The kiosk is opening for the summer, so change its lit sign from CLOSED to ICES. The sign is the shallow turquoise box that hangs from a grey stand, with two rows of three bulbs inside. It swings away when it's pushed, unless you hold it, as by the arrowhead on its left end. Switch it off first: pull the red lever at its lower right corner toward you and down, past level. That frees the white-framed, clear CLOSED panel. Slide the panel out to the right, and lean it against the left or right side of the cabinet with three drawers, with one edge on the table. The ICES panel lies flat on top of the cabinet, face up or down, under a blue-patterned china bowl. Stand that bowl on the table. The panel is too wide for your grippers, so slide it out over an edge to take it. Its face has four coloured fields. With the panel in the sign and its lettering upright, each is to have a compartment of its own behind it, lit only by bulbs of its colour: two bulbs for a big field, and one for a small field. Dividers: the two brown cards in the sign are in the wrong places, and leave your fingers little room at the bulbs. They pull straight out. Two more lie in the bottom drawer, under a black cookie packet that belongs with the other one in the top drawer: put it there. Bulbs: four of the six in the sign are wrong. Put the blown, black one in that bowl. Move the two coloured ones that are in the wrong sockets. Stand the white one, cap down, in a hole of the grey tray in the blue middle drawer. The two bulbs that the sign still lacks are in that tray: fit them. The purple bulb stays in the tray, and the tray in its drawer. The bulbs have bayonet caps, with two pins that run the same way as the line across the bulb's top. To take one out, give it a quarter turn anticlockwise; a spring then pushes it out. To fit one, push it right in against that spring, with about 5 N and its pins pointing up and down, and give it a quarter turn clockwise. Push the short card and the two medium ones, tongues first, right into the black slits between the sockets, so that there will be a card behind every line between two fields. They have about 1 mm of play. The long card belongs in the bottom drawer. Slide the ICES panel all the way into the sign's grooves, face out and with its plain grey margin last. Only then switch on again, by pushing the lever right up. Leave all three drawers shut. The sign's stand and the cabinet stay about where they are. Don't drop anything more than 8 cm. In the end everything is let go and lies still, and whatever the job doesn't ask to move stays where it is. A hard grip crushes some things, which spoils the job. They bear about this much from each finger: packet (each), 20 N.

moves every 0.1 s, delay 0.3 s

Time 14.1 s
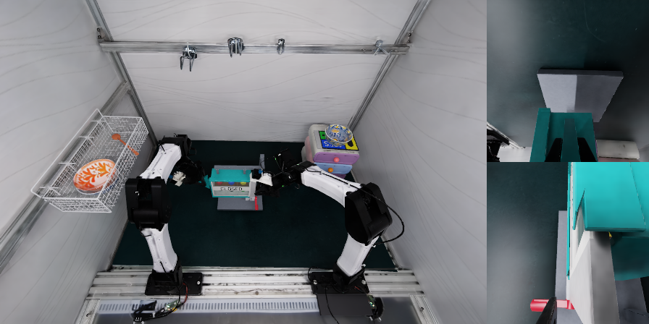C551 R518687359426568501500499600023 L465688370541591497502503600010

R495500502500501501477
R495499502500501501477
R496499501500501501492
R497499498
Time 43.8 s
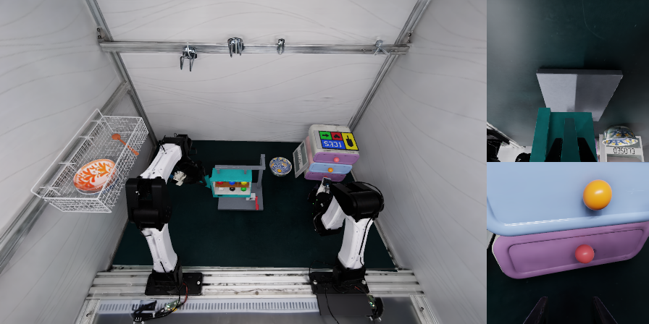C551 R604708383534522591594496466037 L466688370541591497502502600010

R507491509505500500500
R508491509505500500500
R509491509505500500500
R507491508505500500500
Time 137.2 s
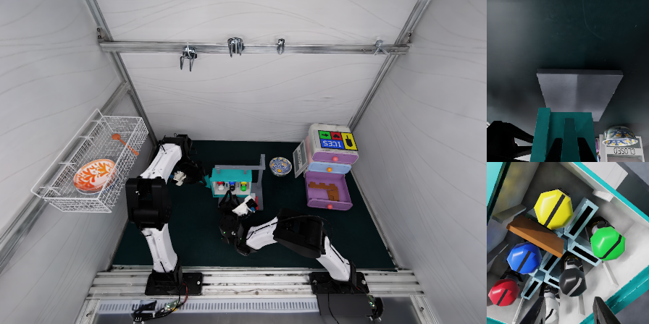C551 R494686360501503600549587497041 L466688370541591497502502600010

R502503499499501515500
R502503499499501506500
R502503499
R502503499
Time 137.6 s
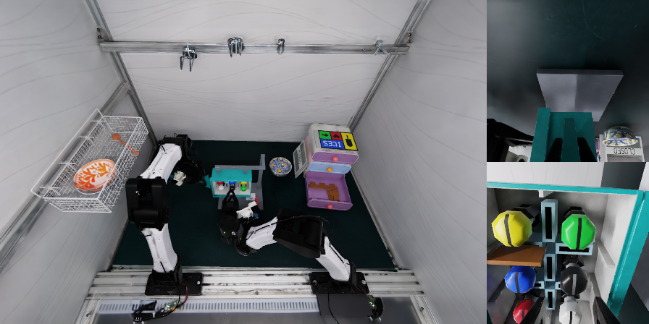C551 R495686360501502600504600497041 L466688370541591497502502600010

R502503499
R501502499
hold
hold
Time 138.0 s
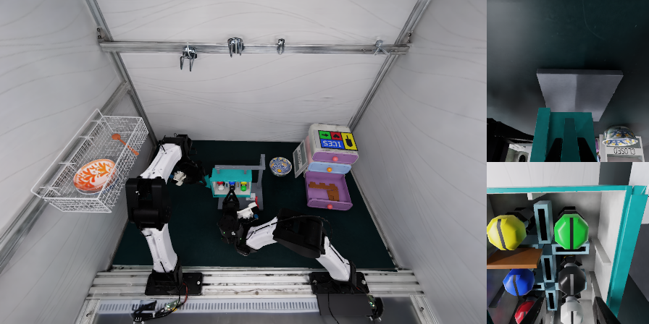C551 R495687360501503600499600497041 L466688370541591497502502600010

hold
hold
R501499505
R502498510
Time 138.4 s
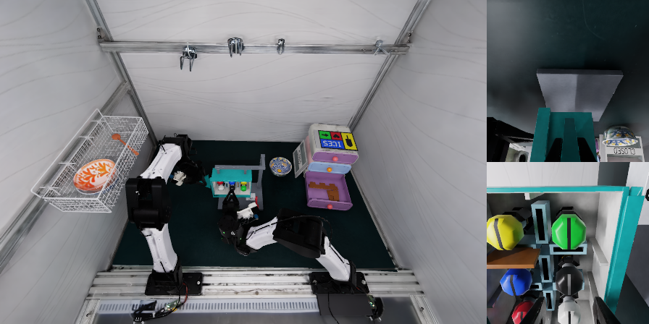C551 R495687360501503600500600497041 L466688370541591497502502600010

R501498513
R500497515501499500500
R498498512
R496499510
R495500509
R495500508
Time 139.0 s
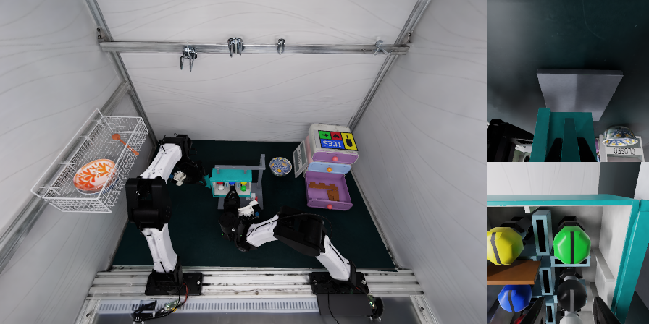C551 R496687363503503600500600497041 L466688370541591497502502600010

R495501508
R495501509
R495501507
R496501505
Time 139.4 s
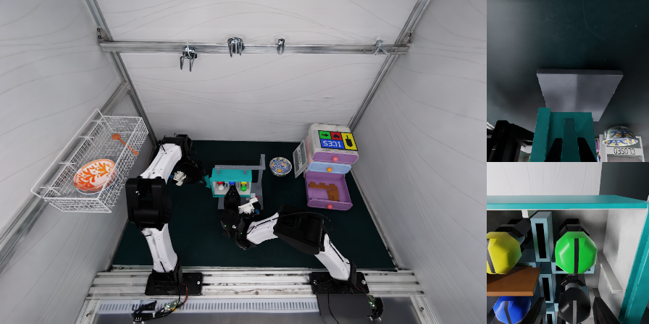C551 R496686366502503600500600497041 L466688370541591497502502600010

R497502503
R496502502
R496502502
R496502502
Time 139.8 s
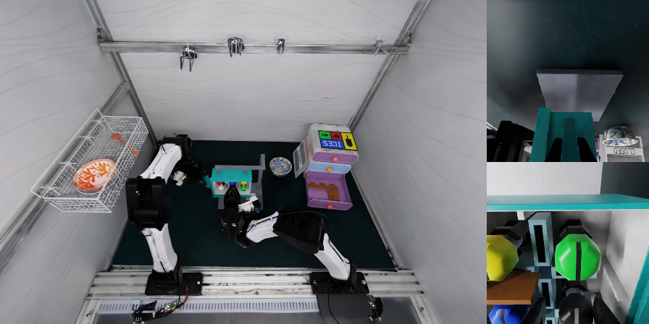C551 R496686367502503600500600497041 L466688370541591497502502600010

R497501502
R499500502
R499498501
hold
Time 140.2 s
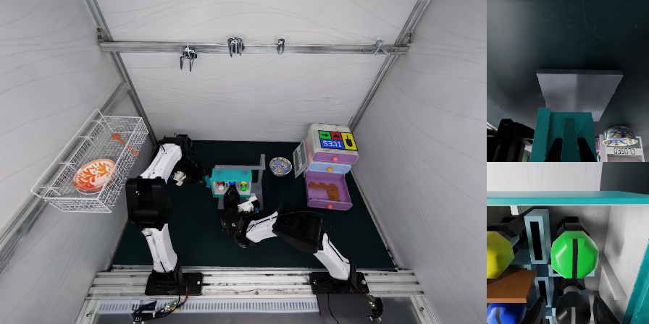C551 R496687367501503600501600497041 L466688370541591497502502600010

hold
hold
hold
hold
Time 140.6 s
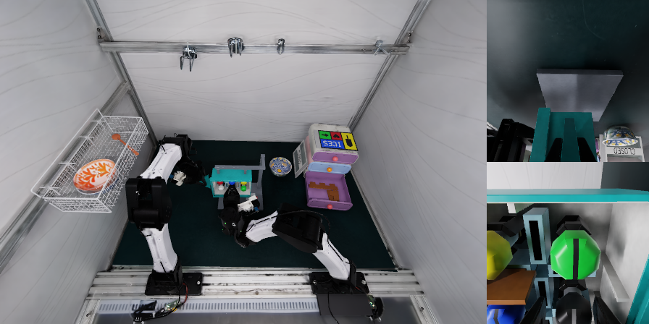C551 R495687368501503600500600497041 L466688370541591497502502600010

R500501499500500500491
R500501500500500500491
R500501499500500500482
R500500499500500500482
R500500500500500500483
R501499500500500500484
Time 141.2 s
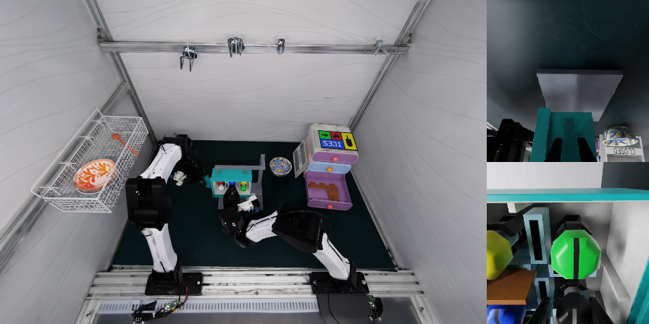C551 R495687368501503600500600497030 L466688370541591497502502600010

R501499500500500500491
R500499500500500500491
R500499500500500477491
R501499500500499453490
